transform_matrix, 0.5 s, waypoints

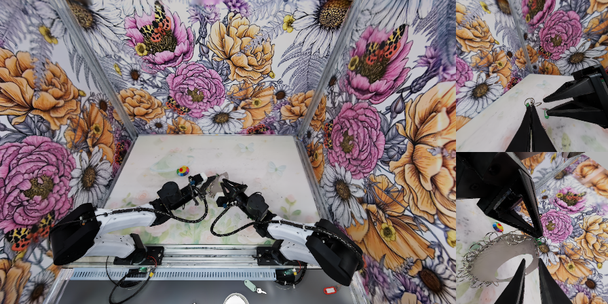R 243 -62 207, 73 69 4, 36 -44 82, 20. L 248 -14 236, 60 -80 1, -77 -58 -26, 2. Camera -149 -83 875, 65 1 -76, 0 -100 0
right matrix: -0.583 0.362 0.727 0.243 0.582 -0.438 0.685 -0.062 0.566 0.823 0.045 0.207; gripper: 0.020
left matrix: -0.215 -0.773 0.597 0.248 -0.145 -0.579 -0.802 -0.014 0.966 -0.259 0.013 0.236; gripper: 0.002

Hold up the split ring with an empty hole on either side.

right matrix: -0.595 0.346 0.725 0.250 0.570 -0.454 0.685 -0.057 0.566 0.821 0.072 0.219; gripper: 0.021
left matrix: -0.210 -0.778 0.592 0.249 -0.144 -0.574 -0.806 -0.014 0.967 -0.254 0.009 0.235; gripper: 0.000
